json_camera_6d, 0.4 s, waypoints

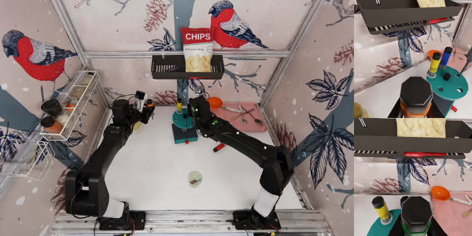R 96 -84 822, -3 -57 82, 100 -5 0, 26. L -133 -54 820, 54 -44 72, 83 42 -36, 26. Camera 885, 0 -65 -76
{"right": {"position": [0.096, -0.084, 0.822], "rotation": [-0.043, -0.820, -0.570, 0.999, -0.051, -0.002], "gripper": 0.026}, "left": {"position": [-0.133, -0.054, 0.820], "rotation": [0.145, -0.792, -0.593, 0.831, 0.422, -0.361], "gripper": 0.026}}

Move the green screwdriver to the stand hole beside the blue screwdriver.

{"right": {"position": [0.099, -0.080, 0.836], "rotation": [-0.036, -0.816, -0.577, 0.993, -0.093, 0.070], "gripper": 0.000}, "left": {"position": [-0.133, -0.054, 0.820], "rotation": [0.149, -0.791, -0.593, 0.834, 0.423, -0.354], "gripper": 0.000}}
